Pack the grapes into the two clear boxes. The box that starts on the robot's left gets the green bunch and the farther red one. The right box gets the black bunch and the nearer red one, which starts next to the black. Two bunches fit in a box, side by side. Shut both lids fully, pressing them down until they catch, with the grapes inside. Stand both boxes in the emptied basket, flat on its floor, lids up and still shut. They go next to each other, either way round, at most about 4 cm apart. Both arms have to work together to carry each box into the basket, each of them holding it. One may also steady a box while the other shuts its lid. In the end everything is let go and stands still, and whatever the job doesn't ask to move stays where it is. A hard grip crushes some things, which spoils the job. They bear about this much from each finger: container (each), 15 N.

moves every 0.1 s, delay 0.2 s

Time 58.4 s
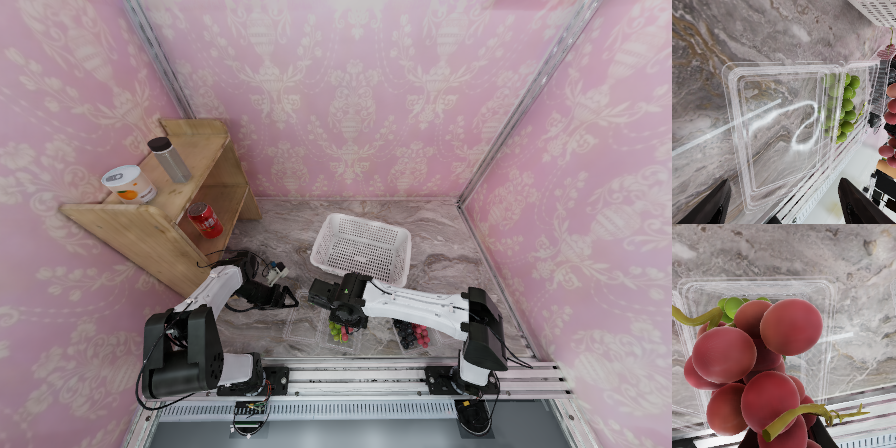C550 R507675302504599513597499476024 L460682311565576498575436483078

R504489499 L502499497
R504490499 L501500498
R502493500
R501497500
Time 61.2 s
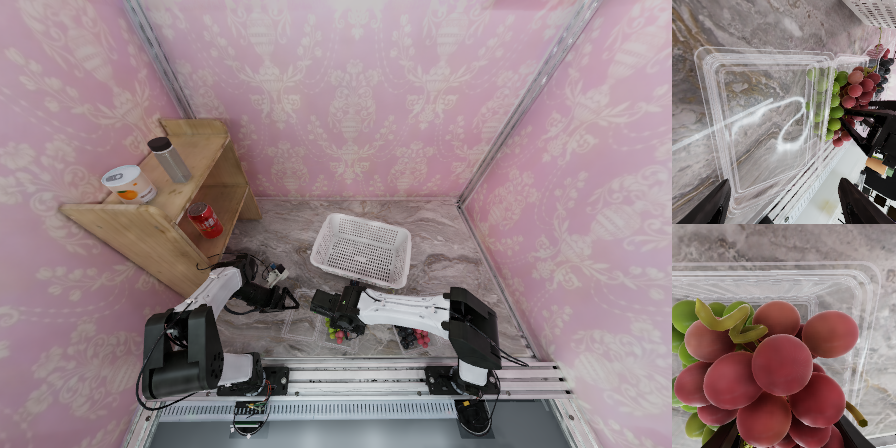C550 R506689303503599516597501476057 L461682310569573497572432485078

R505463498501500504495
R514456496504500508495
R524454495508501513492
R527456496512501516492
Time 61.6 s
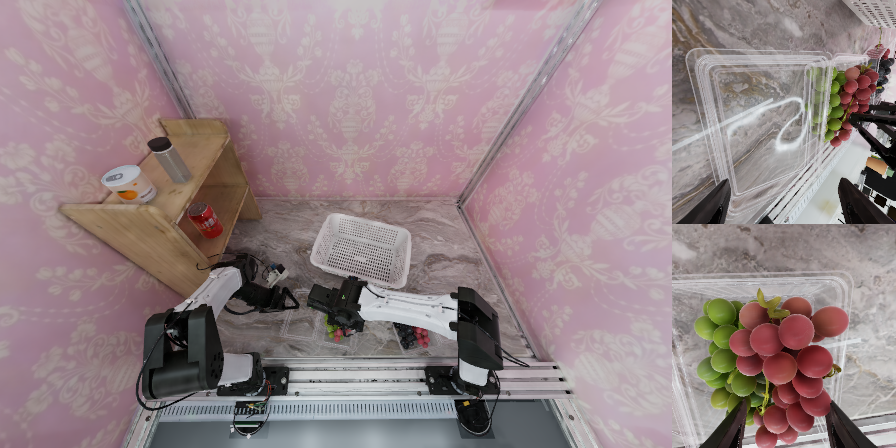C550 R506679303499599517597505476055 L461682310568573497572432485079

R527466497513502517492
R521473499514502519492
R514494501512502518492
R507510503511502516492
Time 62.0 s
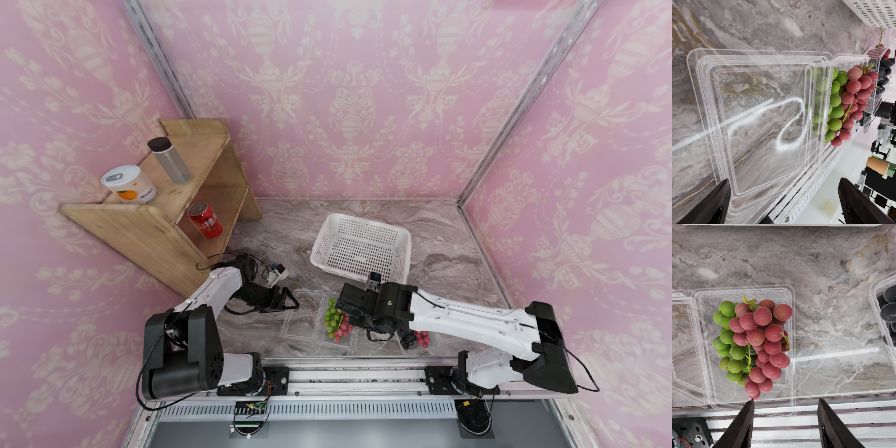C550 R517666300486595527595521477045 L461682310568573497572432485078

R501520504509502514492
R494518505508501513492
R490511506507501512492
R488506506506500511492
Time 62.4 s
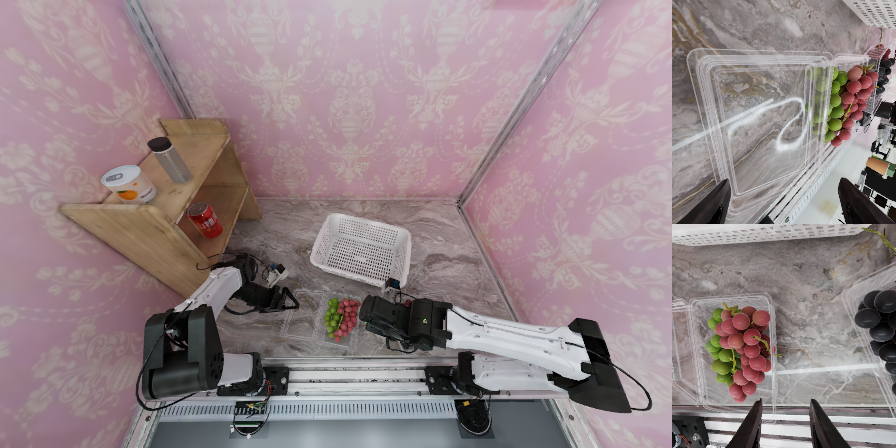C550 R525669299476590535592533478034 L461682310568573497572432485078

R488504505505500510492
R490505504504500508492
R491505503503500507492
R492505503503500507492
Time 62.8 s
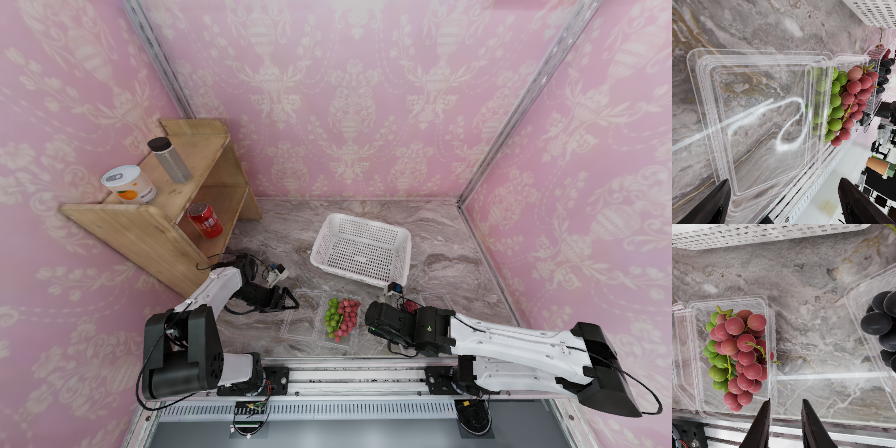C550 R526674299470587539589540479021 L461682310568573497572432485079

R493506503503500507492
R493503502503500506493
R492500503503500505495
R491497503502500505495
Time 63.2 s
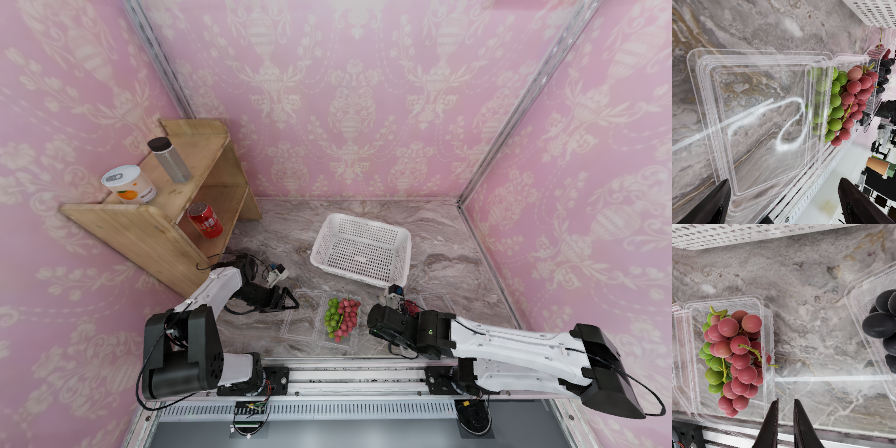C550 R526676299468586540588543480009 L461682310568573497572432485079

R492498503502500504495
R493498502501500504500
R493499502501500503500
R494499502
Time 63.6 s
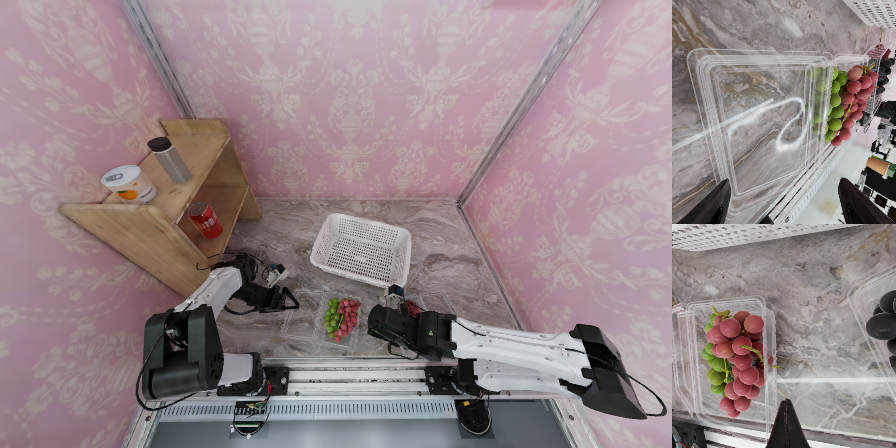C550 R525676300467585541587544480000 L461682310568573497572432485079

R496500501
R498501500
hold
R500502499
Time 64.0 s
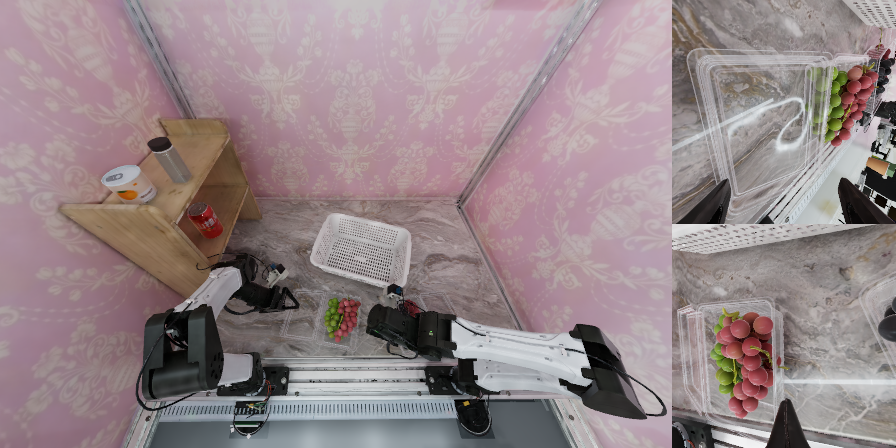C550 R524675300464583542586547480000 L461682310568573497572432485079

R501502500
R501502500
R501502500
R501502500
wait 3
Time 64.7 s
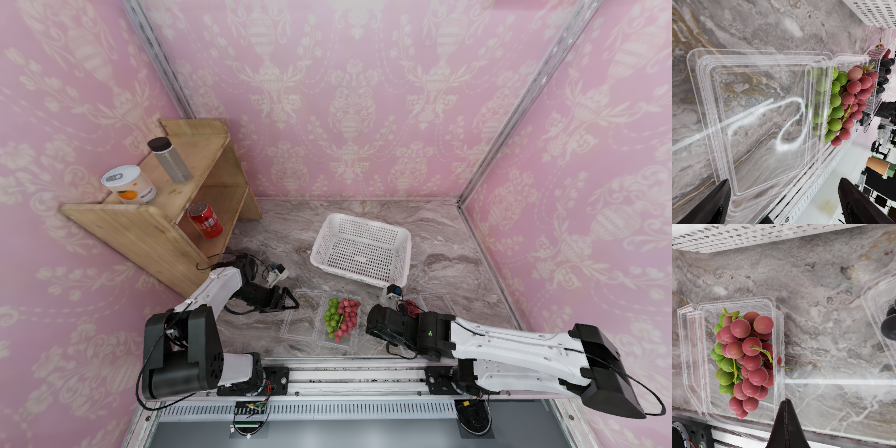C550 R524675300464583542586547480000 L461682310568573497572432485079

R498515503 L499509501500500501500
R495529505 L497518502501500502500
R494541505500499500500 L496527503501499503500
R493541504 L494533505500499504500
R490525505502499505500 L495528507500499503500
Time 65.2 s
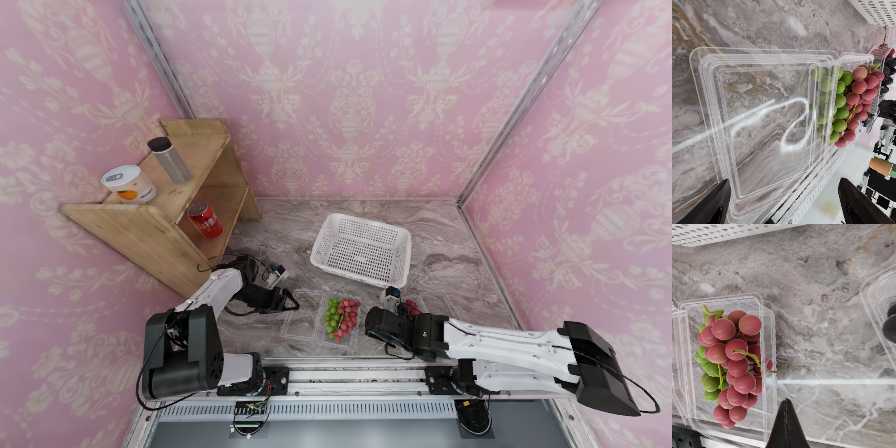C550 R524682300467585541588544480000 L461685309568574498572433484079

R486508506502499507500 L496521507
R483496506502499507500 L497515507
R486494505502499506500 L504510503
R491496504501499504500 L510506500
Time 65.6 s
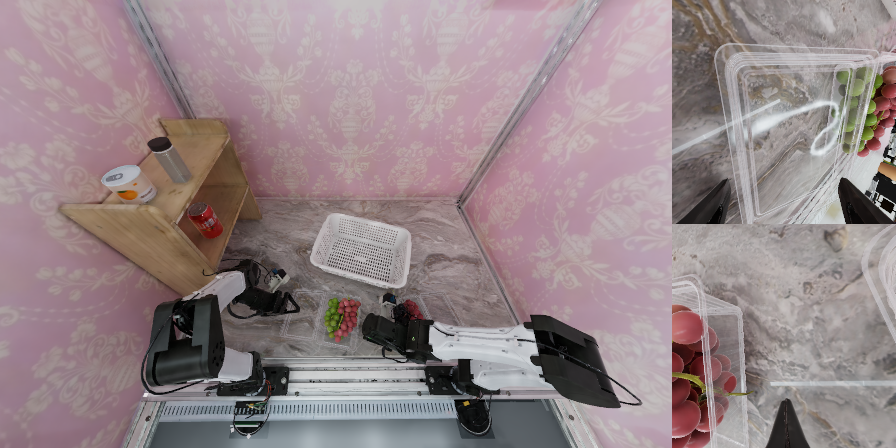C550 R524692300467585541588544480000 L460692310566575498574435484079

R494496503501499503500 L514503498
R495496502 L516499499
R496497502 L512492500
R497497502 L507485501
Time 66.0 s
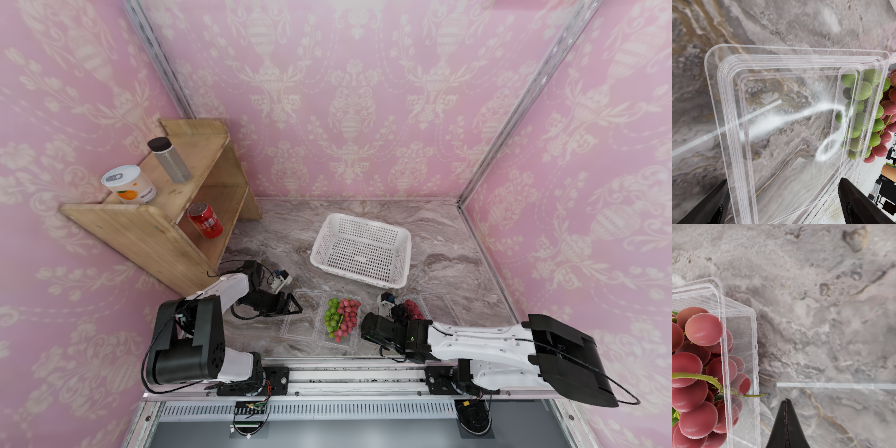C550 R522692301465584542587546480000 L463694310565576498575436484079

R497498502 L504472502
R498498501 L503462501
R498498500 L505483501
L507510497
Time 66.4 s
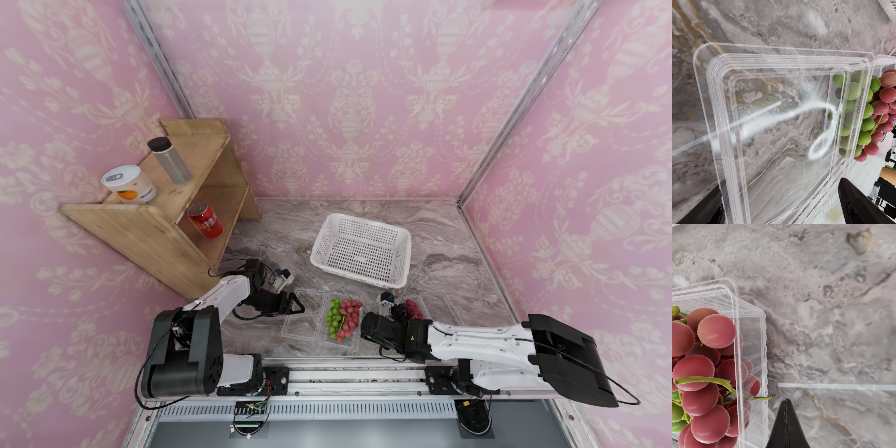C550 R522691301464583542586547481000 L464688311565576500575436484079

L507524494496500498500
L514518496497500498500
L521505501
L519485504
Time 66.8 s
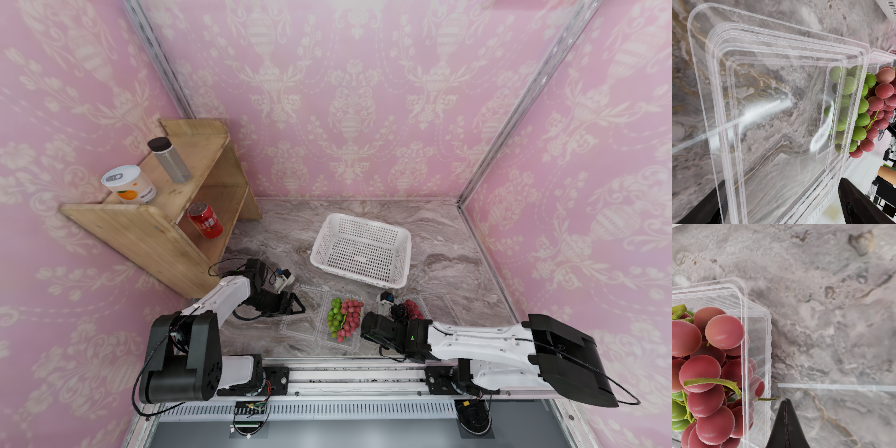C550 R522691301464583542586547481000 L465690308564576498576436486079

L513470504
L510458505501498498500
L511451503
L513451498
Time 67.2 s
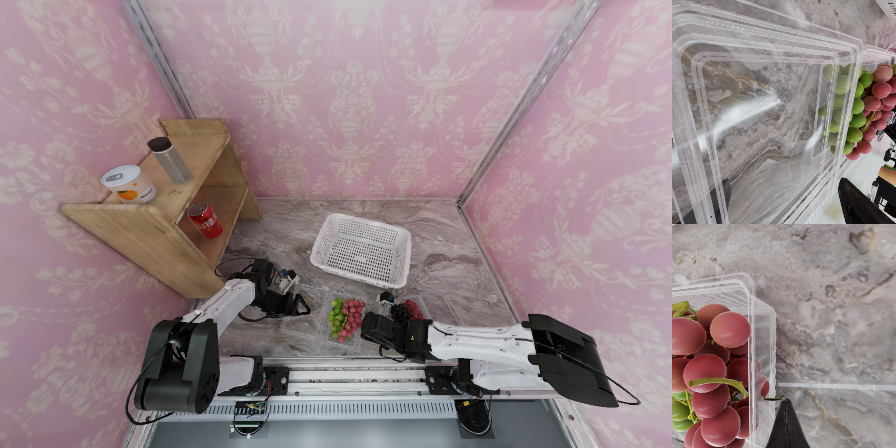C550 R522692301464583542586547481000 L469686309564577500576437484079

L518454493496499499500
L523457491496499499500
L525459491496499500500
L529465493498497502495
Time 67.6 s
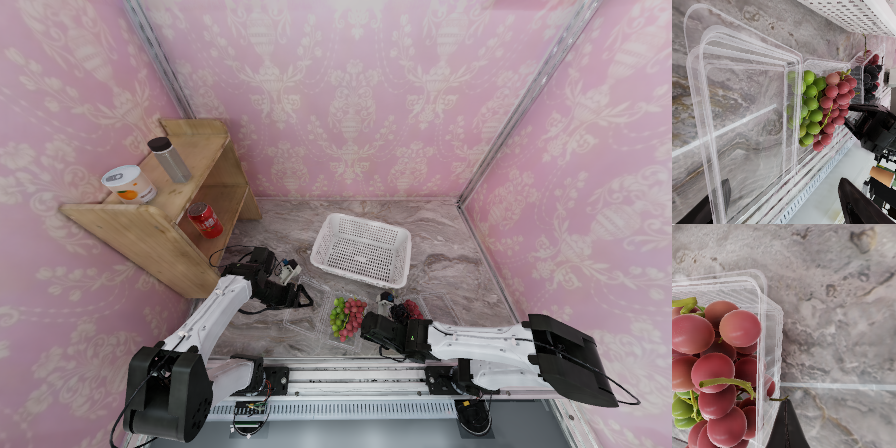C550 R522691301464583542586547481000 L474673309564576501575437482079

L533470494499496503495
L536474495500495504495
R503499500 L539482499502493505494
R506497499 L542488503505491506495
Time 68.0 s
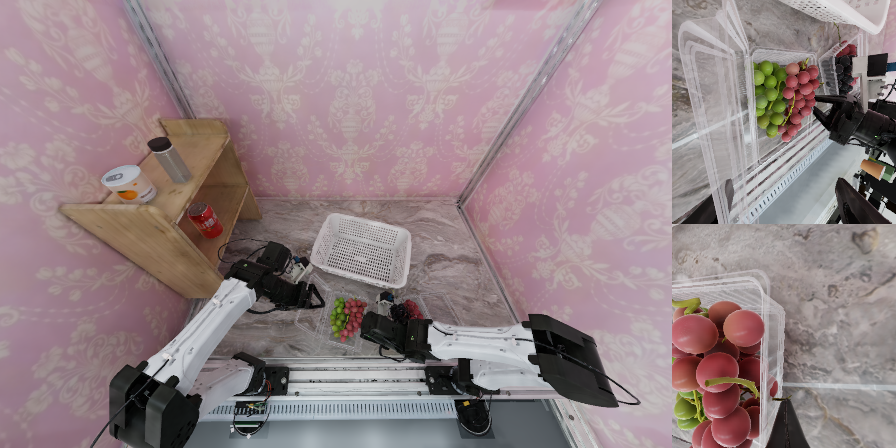C550 R521691301464583542586547481000 L483663304563578498576438481074

R508496499 L543493505507490506494
R514492497 L543500509508489505494
R520490495 L543507513510489505494
R526489494499499497500 L543513513510489505494
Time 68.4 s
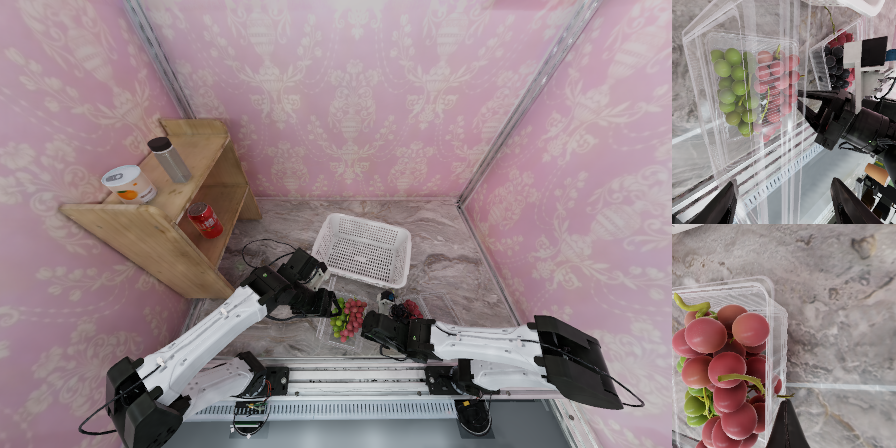C550 R522689301462582543585549481000 L497661298556583500581445480065

R523497494499499495500 L540520513511490505494
R519506494498499494500 L536526514511490505494
R514513494498499493500 L531528514510491505494
R511513495498499494500 L525532513510492504494
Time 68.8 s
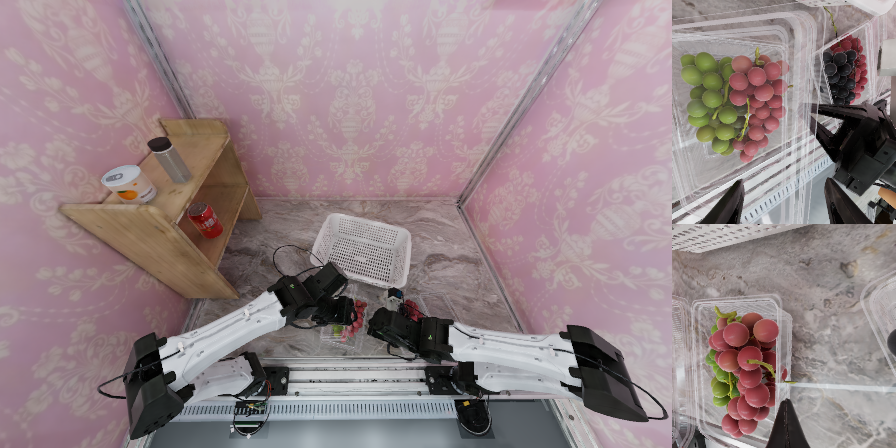C550 R525682301460580544583552482000 L507667297550587506586452480058

R509512496498499495500 L522532512509493503494
R509511496498499496500 L519532511509494501494
R508510497499500496500 L518531510508495501494
R506507498 L514524510506496499494
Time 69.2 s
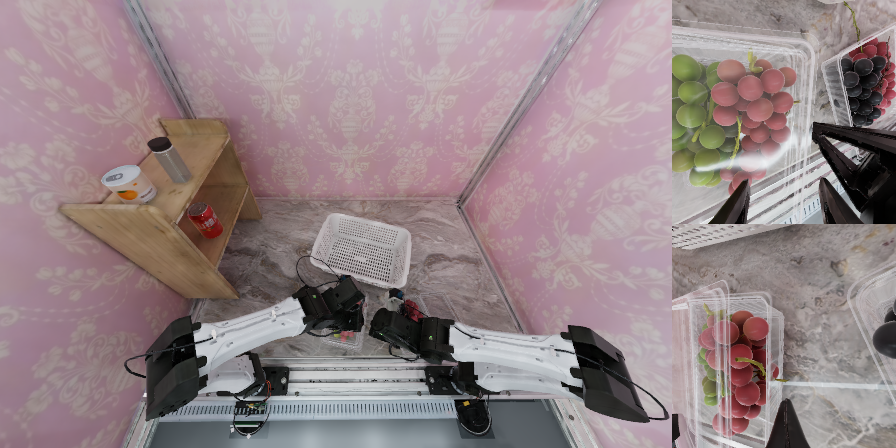C550 R527684300462582542585549482000 L513679297542589514590460482049

R502503499 L511518509505497499494
L506516507503498500494
L503516505502499502494
R497490498501501503500 L501509503501499503494
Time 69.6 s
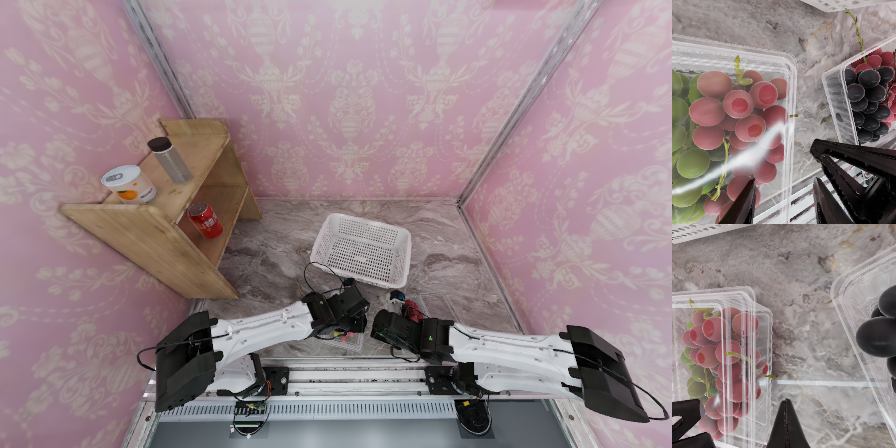C550 R528685300463583542586547481000 L517682299545587519589458482040

R494479496503501506500 L499502502501499504494
R489475493504502510514 L494494504501499504500
R485472493506503514514 L490487507502498503500
R485477495506504513530 L483484513504498501528
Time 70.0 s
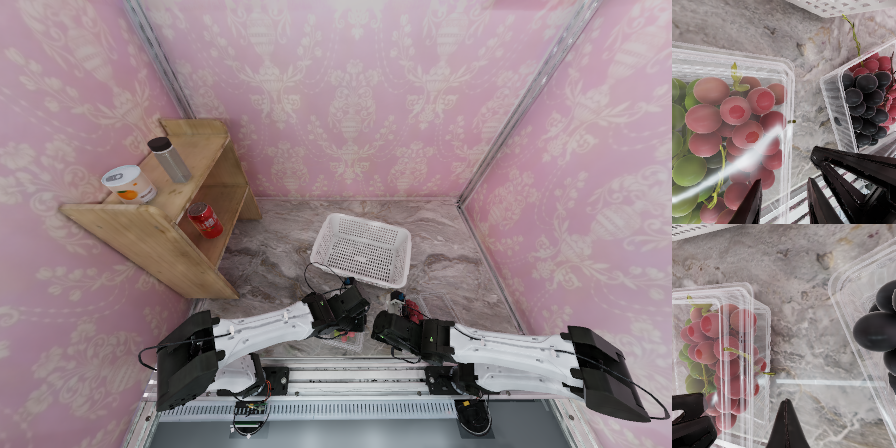C550 R528684298463583541586548482002 L517682300545587519589458482033

R486482498505505512521 L478482519507497499528
R489484500505505511530 L475482523509498498539
R491485501504505510520 L475489519508499499524
R491484502504504510511 L477493516507500501513
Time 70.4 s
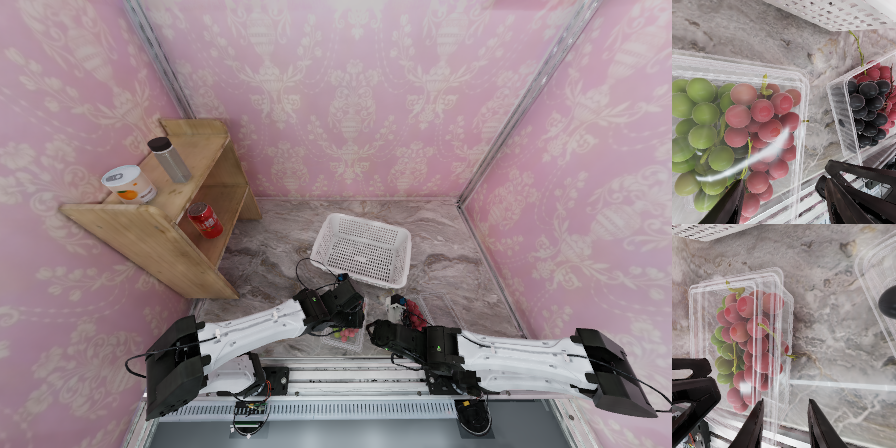C550 R525680295456578545582555484037 L511678302544587522590459485065

R492485502503503509500 L486496511506501501500
R493487502503503507511 L490500509505501500505
R493488502503502507511 L491504508505501500500
R493488502503502506506 L491504509505501500500
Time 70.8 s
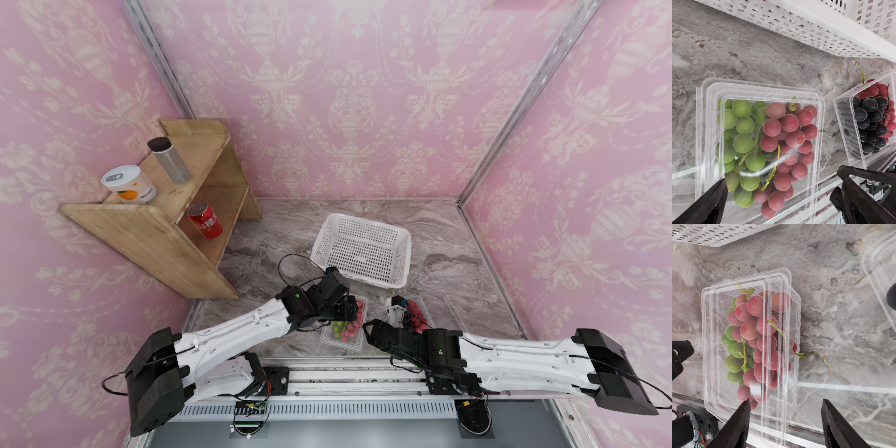C550 R524679295454575547579559483057 L504676307544586528590459485085

R494488502502502506500 L496500511505501498500
R494489501502502506500 L499498512506501497500
R494488501502502506500 L500498511506501497500
R494488501502501506500 L499499510506501497500
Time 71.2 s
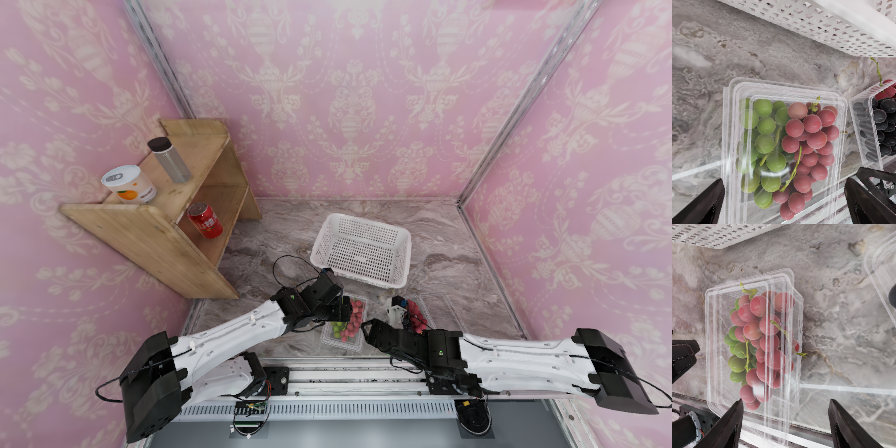C550 R524679295454575548579559483063 L500679308542586529591461486087

R494488502502501506500 L500497510506501497500
R494489502502501506500 L502496510505501497500
R495493501502501504500 L505495508505501497500
R497496500 L506494507504502497500
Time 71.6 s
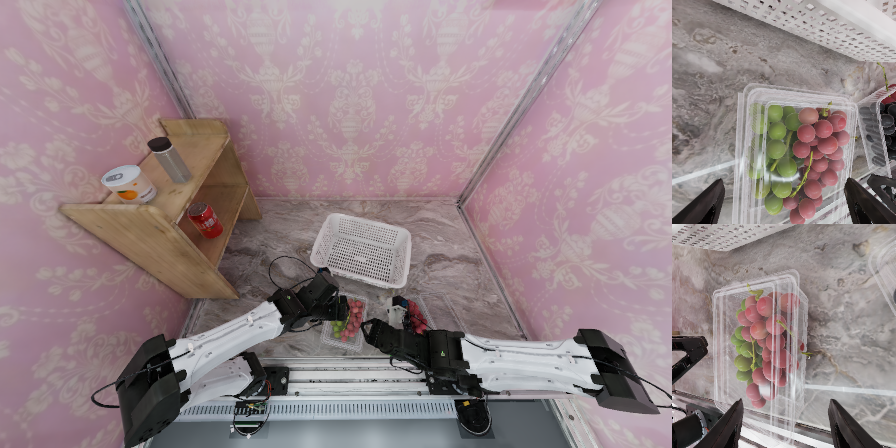C550 R523676295451572549576563483063 L498680309542586531591461486087

L505495507504502498500
L505495506504501498500
L504495506503501498500
L503496504
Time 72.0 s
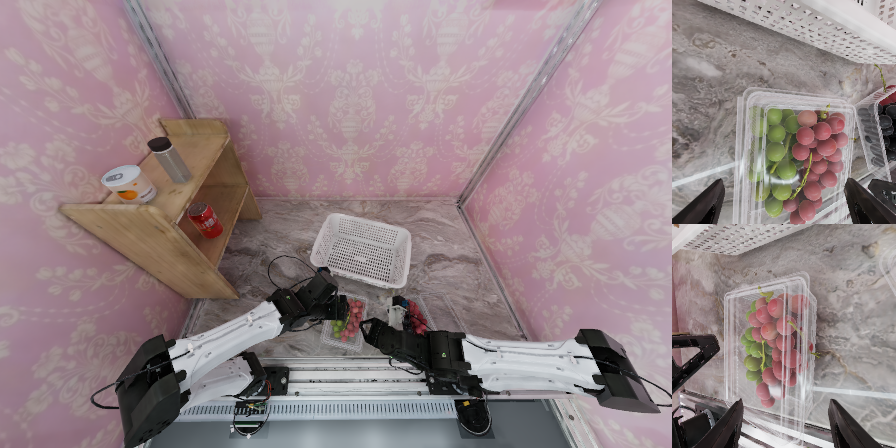C550 R522675295450571550575564483063 L498680309543585531590460484087

L502498503
L501499502
L501499501
hold
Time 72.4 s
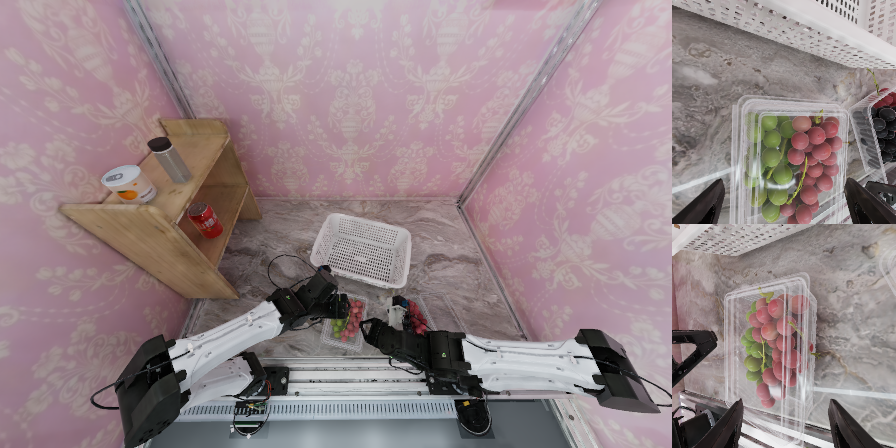C550 R522675295450571550575564483063 L499679311544584533590459483087

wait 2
R491501506499502500500 L505501506500502500500
R481501512499503500500 L510503512500504500500
R477509515499504500500 L511512512500504500500
R477514514500503501500 L510519509501503499500
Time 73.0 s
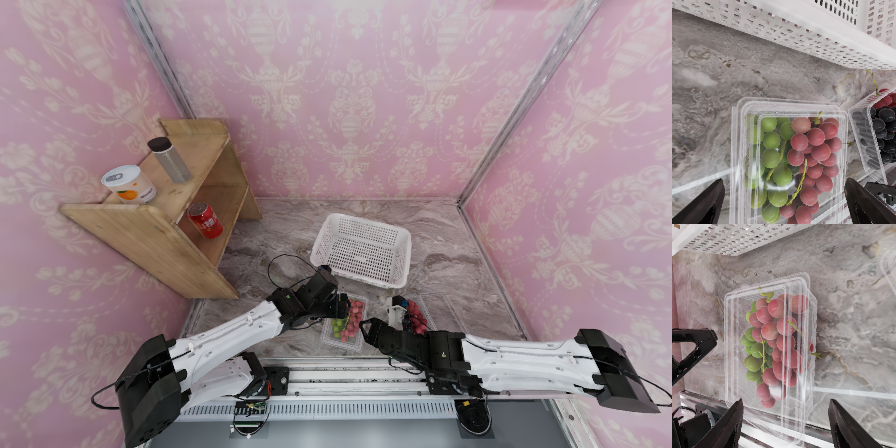C550 R522676295451571550575564483063 L499679311544584532590460482087

R485520510500502502500 L507521503501503499500
R490523507500502503500 L503525501
R493518505500501502495 L504519499500501500495
R494511505500501501495 L507512498500501499495
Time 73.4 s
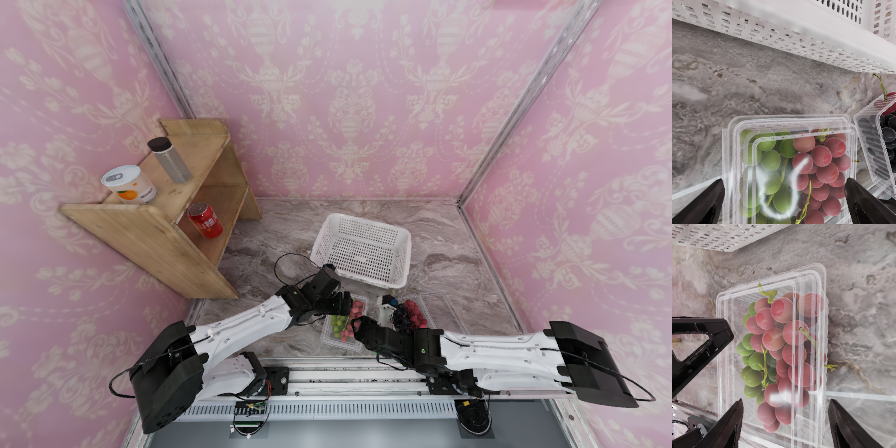C550 R516681298453572551575563482063 L501684314545584532589460480087

R493503506500501502495 L507506498500500499495
R495502506500501501495 L504506497500500500495
R496503506500501500495 L503507494499500501495
R496503506500501500495 L503507493498500501495
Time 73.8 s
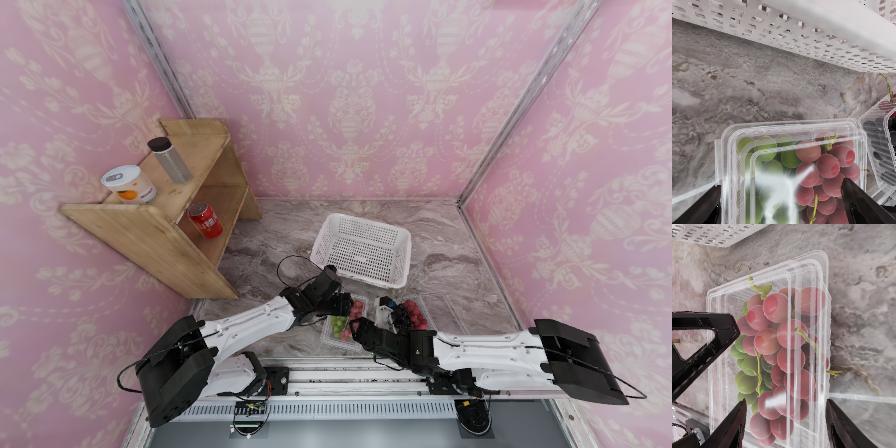C550 R515684298452571551574564482057 L502687315546583533589459479082

R495500507500501500495 L504504491498500500495
R494496508500501501495 L505502490497501500495
R494489507500501501495 L506494490497501499495
R494483507500501501495 L507487489497501498495
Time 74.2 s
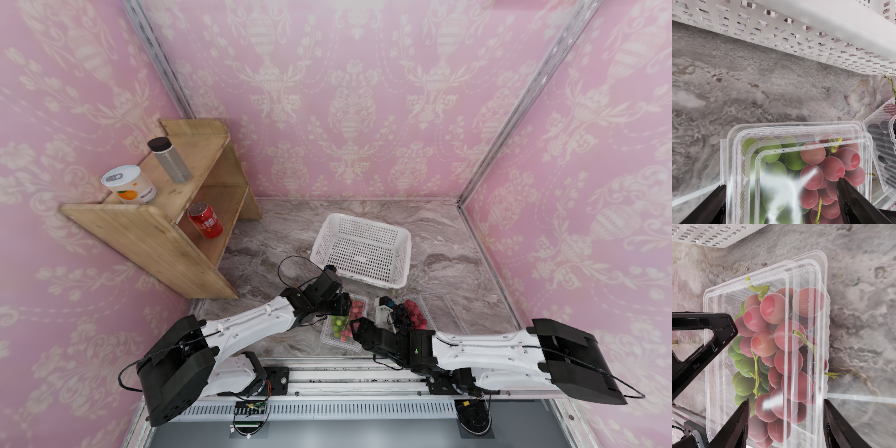C550 R515685299452571551575564481052 L502687316543583535590461480074

R494470506500500501509 L508472489496502498495
R495458506500500502495 L510458490497502496500
R494441507500501503495 L511441491498503495500
R493431506501500503495 L510434489497503495500
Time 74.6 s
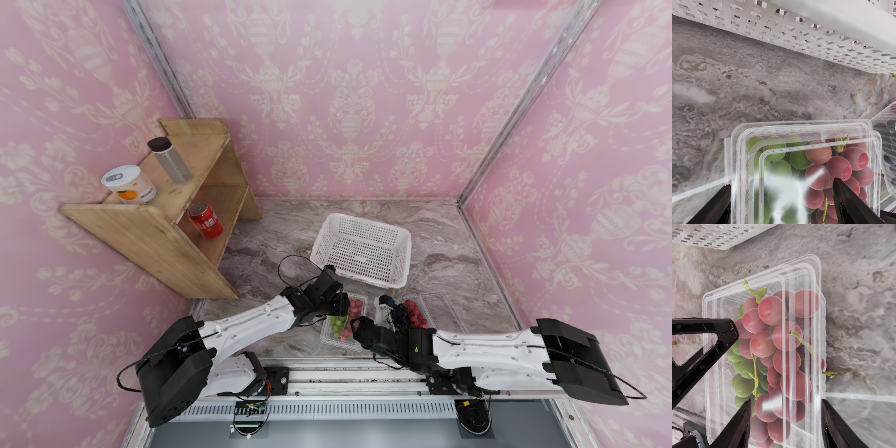C550 R515682299454573551576562481050 L501685315541585534591464481069

R493431505500500503495 L510433488496503495500
R494434505501500503495 L510436486496504495500
R494448504501500503500 L510451484495504495500
R493460504501499503509 L510462484495505495500
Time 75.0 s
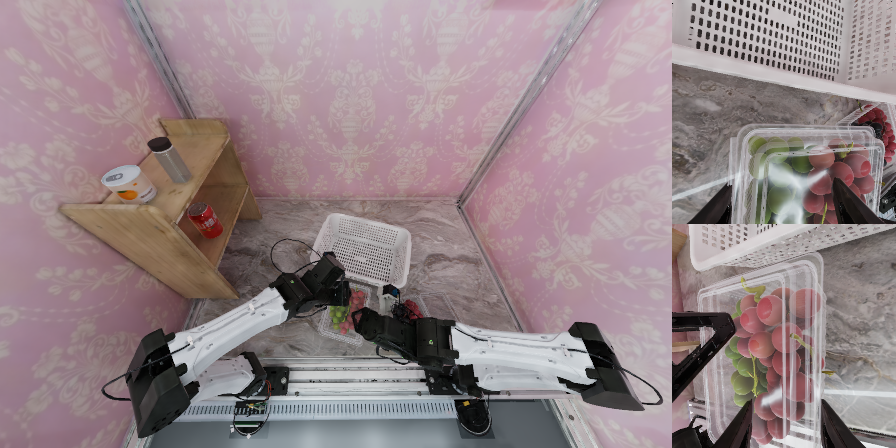C550 R515663299455573551576562480047 L501666317540584537592465481069

R493475504501499503500 L510478484495505495500
R493484504501500503500 L510487484495505495500
R493489505501500503500 L511492485495505495500
R493490505501500503500 L511492485495505495500
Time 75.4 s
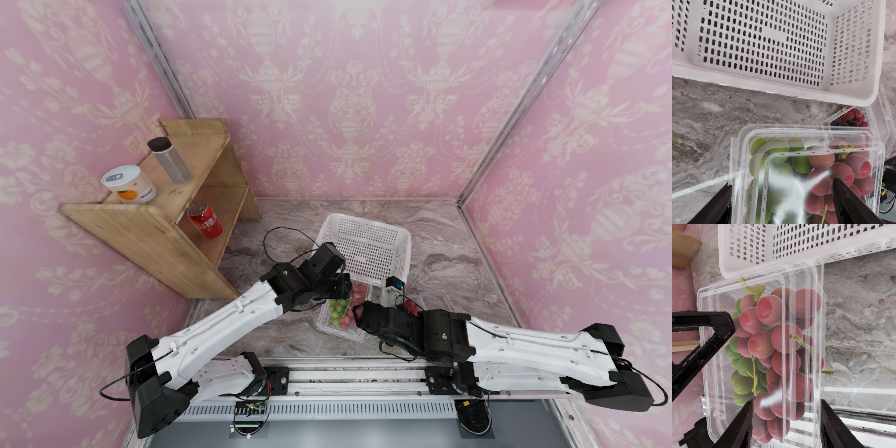C550 R515654299454573551576562480047 L501657317540584537592465482069

R493490505501500504500 L512492486495505494500
R492489505501500504500 L512491487496504494500
R492490505501500504500 L512492488496504494500
R492491505501500504500 L512493489497504494500
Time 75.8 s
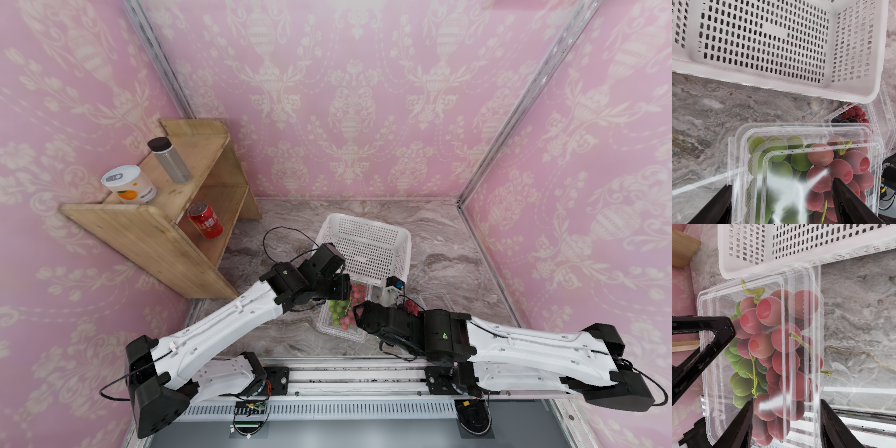C550 R515653299455573551577561480047 L501656316539585536592465482069

R492492505501500504500 L511494490497503494500
R491493504502500504500 L511494491497503494500
R491493504502501505500 L511494491497503494500
R491493505502501505500 L511494491497504494500
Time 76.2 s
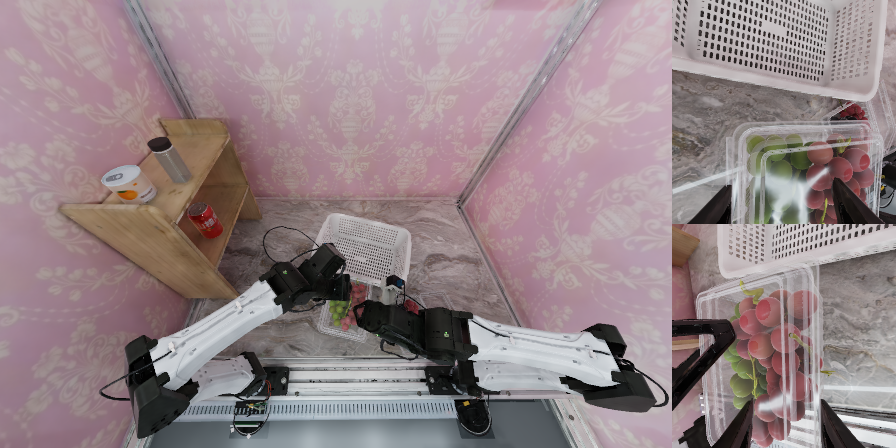C550 R515653299455574550577560480047 L501656316539585535592465482069

R491493505502501505500 L511494492497504494500
R491493505502501505500 L511494492497504494500
R491493505502501505500 L511494492498504494500
R491493505502501505500 L511494492498504494500
R491493505502501505500 L511494492498504494500
R491493505502501505500 L511494492498504494500
R491493505502501505500 L511494492498504494500
R492493519502502505500 L513494507498504494500
R494493534502502505500 L515493521498505494500
R495493546502503506500 L518493535498505495500
R495495549502501505500 L519496539497507495500
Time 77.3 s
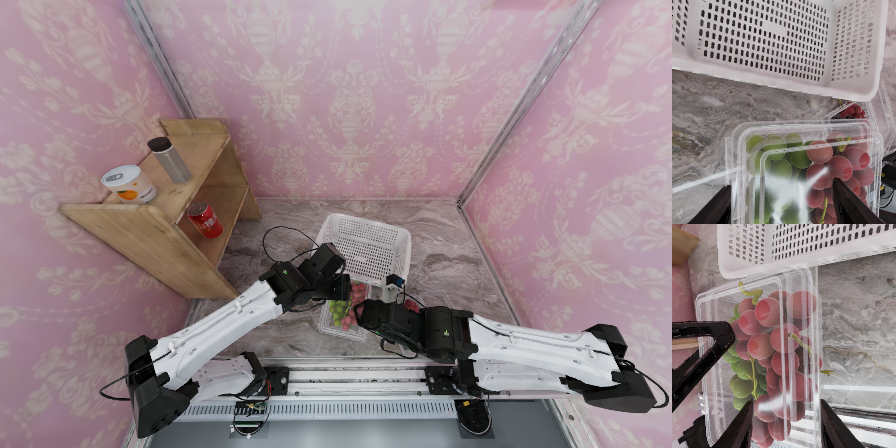C550 R516652301455574550577560480047 L501656317539585535592465482069

R494496546502500505500 L519498538498508496500
R492496545502498505500 L518498537498509495500
R491495545502498505500 L517497537499509496500
R490495544502497505500 L516498536498509496500
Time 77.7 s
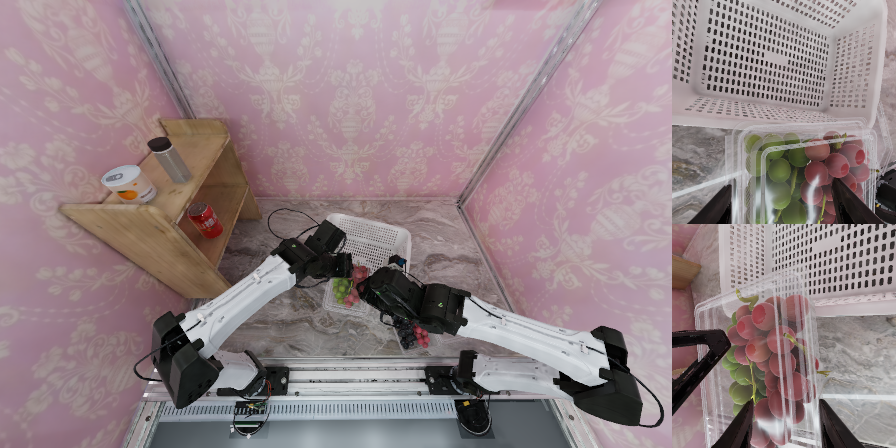C550 R519651318457574552575561475047 L503654333539585535592465483069

R490496544502497505500 L516499535498508497500
R490497542502496505500 L515500534497508497500
R489498541502496505500 L514502532497508498500
R488499541501495505500 L514503532496508498500
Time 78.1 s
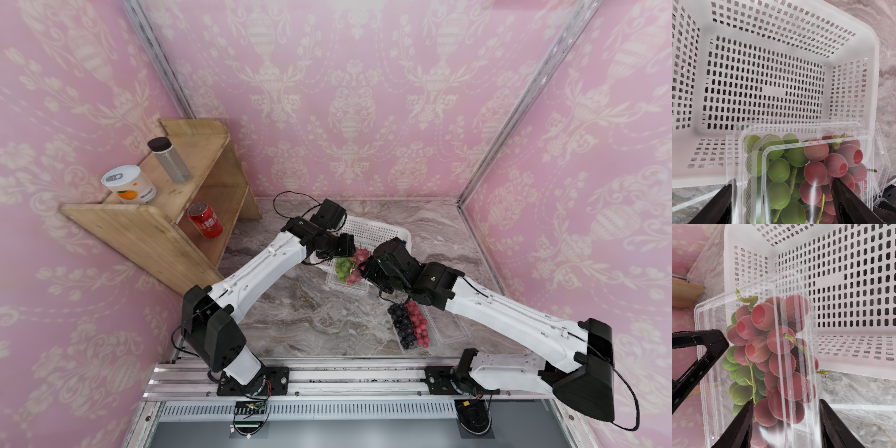C550 R520651332458573554574562473047 L505653347541584536591464481069

R488499541501495505500 L513504531496508499500
R488499541501494505500 L513505531495508499500
R487502540501494505500 L512507530495508499500
R487504539500494504500 L512510528494508499500
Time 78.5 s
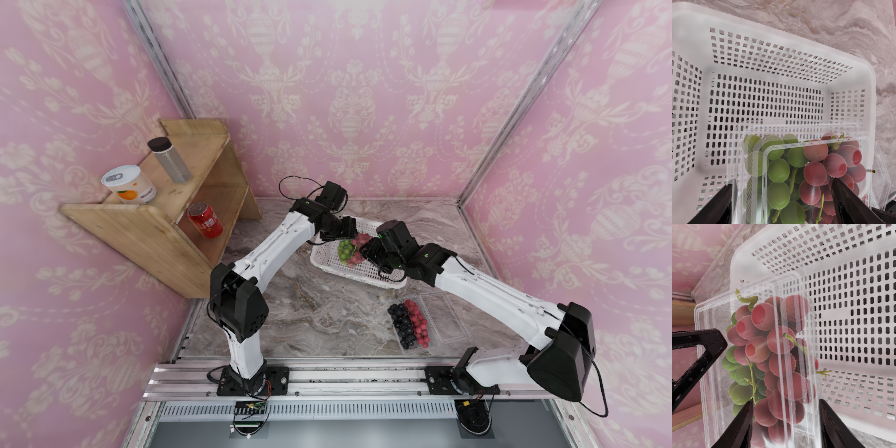C550 R523650349459572557572563472047 L508652365542583537591464478069

R486506538500494504500 L511513526493507500500
R485521527500494504500 L508528515493507501500
R484535516500493505500 L506542504492507501500
R482541507499493505500 L504549495492506502500
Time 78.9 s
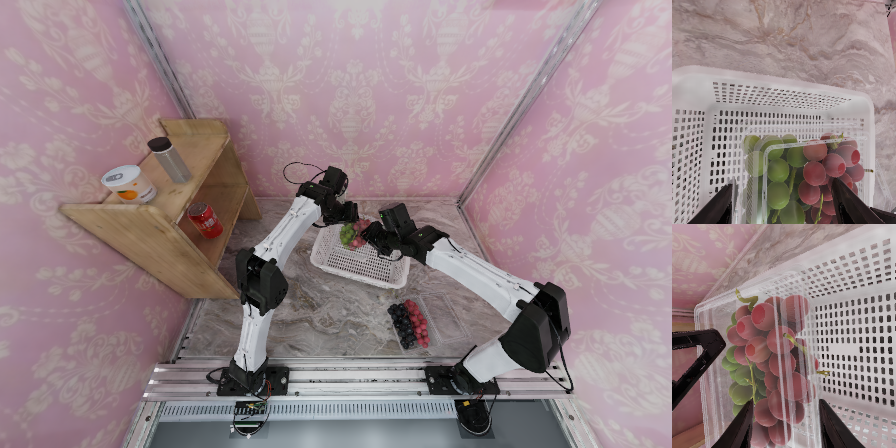C550 R524650362460571558571564471047 L510652378543582537590464476069

R483547504500494505500 L505554493493506501500
R482550502500495505500 L507556493495506500500
R483548501501495505500 L507555492496505500500
R483544501502495506500 L507549492498505499500
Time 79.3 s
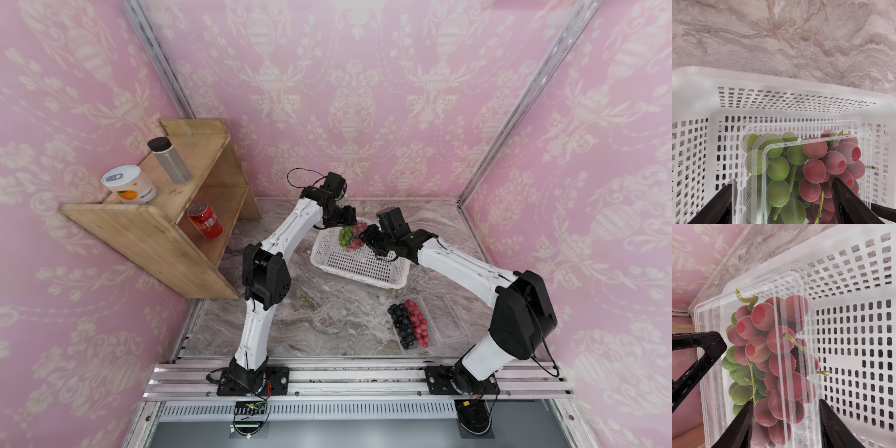C550 R523662365458572556571564471047 L509664381541585534591465477069

R483540502504496506500 L507544494499505498500
R483538502504496507500 L506542494500505498500
R483537503504496506500 L506541494499505498500
R488525501503496504514 L504530493500503500506
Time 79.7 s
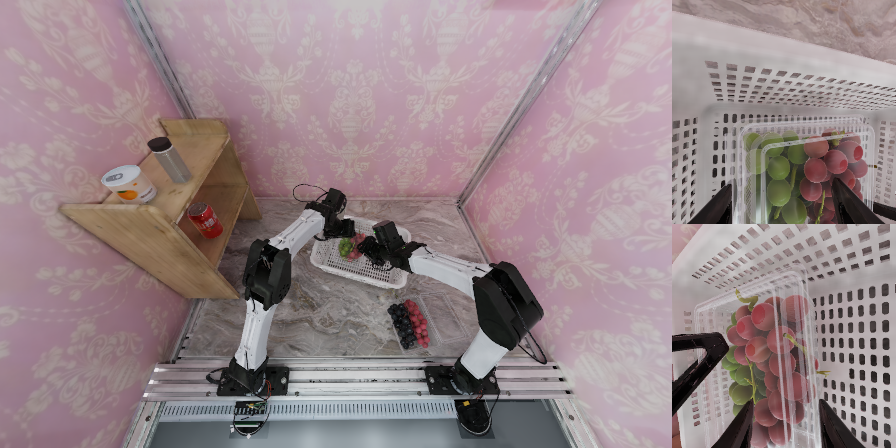C550 R523677365458573554572563471047 L508680380540586531591466477069

R492514498501496502500 L502519493500502502506
R494508495499496501500 L500506492499502503509
R494506494498496500495 L494498493498501504506
R493505495498495501500 L487485495498501504500
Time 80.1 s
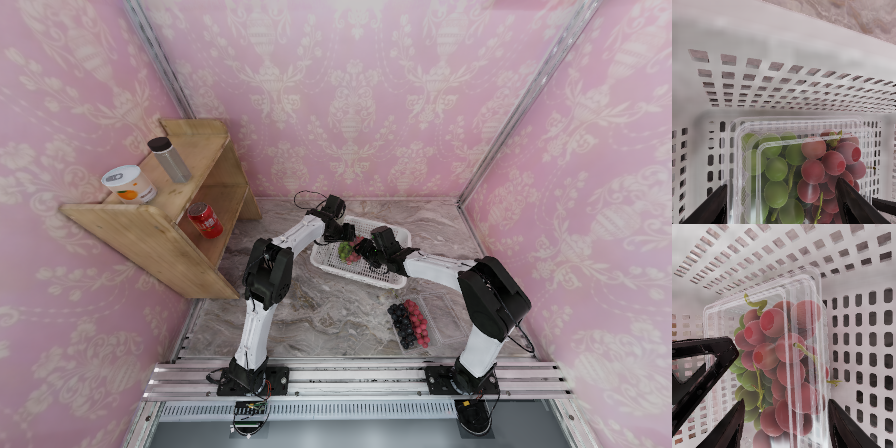C550 R522682367456570557570566473060 L509685381542584533590465475076

R493504496498496501504 L481472497498501504500
R493502498498496501500 L479467498498501504500
R494504498497496501500 L473463491499500504500
R496508497497496500500 L467463485499499505500
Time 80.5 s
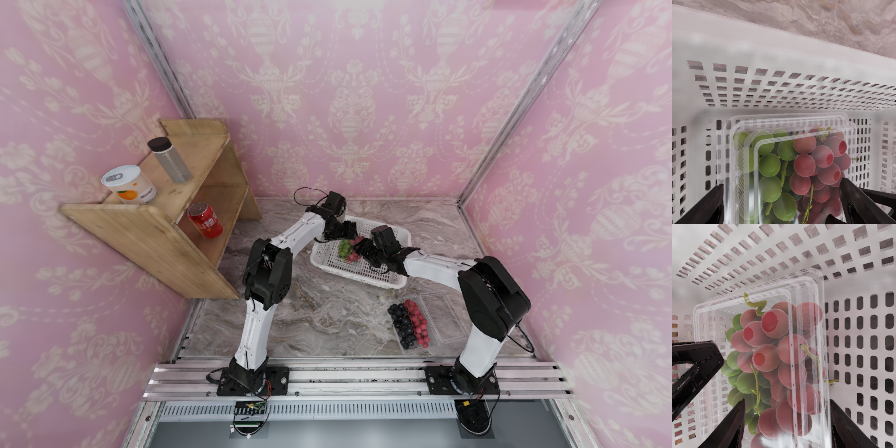C550 R521681368455569557570567475063 L510678381544584532589463474080

R499514496495497499500 L466461477499499505500
R500516494495497499500 L471470482500499506500
R499515494494497499500 L462477494500498507500
R498515492494497499500 L452487505498497509500
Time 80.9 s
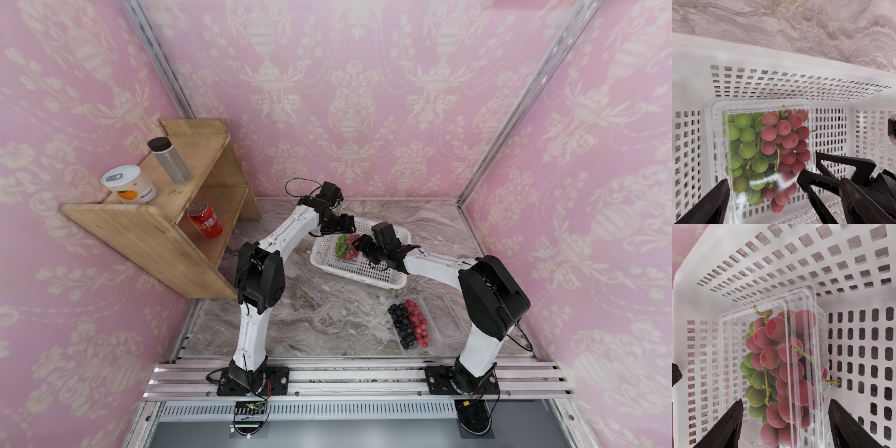C550 R521679370454567558570568477063 L507666377546583531588461473080

R498516492494497499500 L451494508498497509500
R498518489493497498500 L444511512498496510500
R497518489493497498500 L442532510496497510500
R497517489493497498500 L447538508496498510500
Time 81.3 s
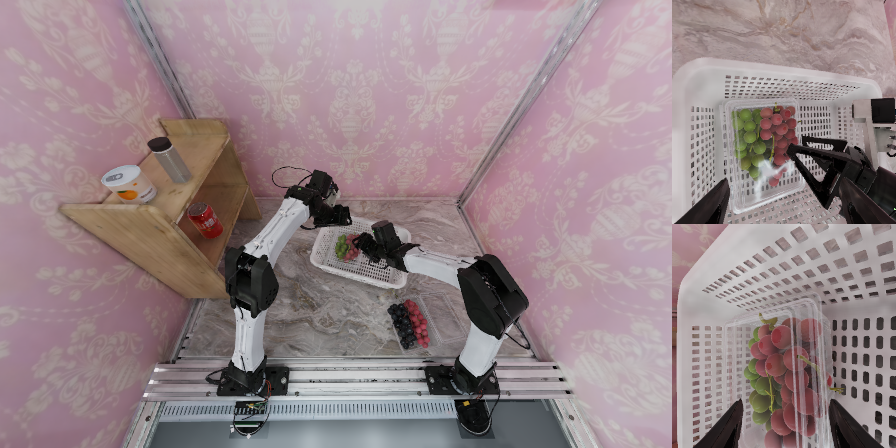C550 R520679371454566559569569477063 L500655378548581533587460471080

R497518488493497498500 L461547505497498510500
R496518487493497498500 L476549503499498509500
R496518487493497498500 L485549502500498508500
R493518488493497498500 L493537502502498508500
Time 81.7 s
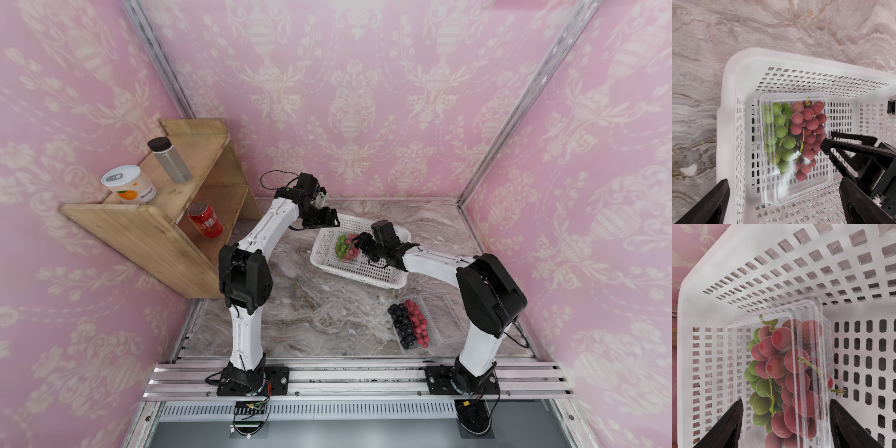C550 R520679372454566559569569477063 L492665378546584529588461474080

R492518488493497498500 L498524503504497507500
R492518489493497498500 L499524500502497507500
R495518488493497498500 L492524499500496508500
R491518488493497498500 L483517504501494509500
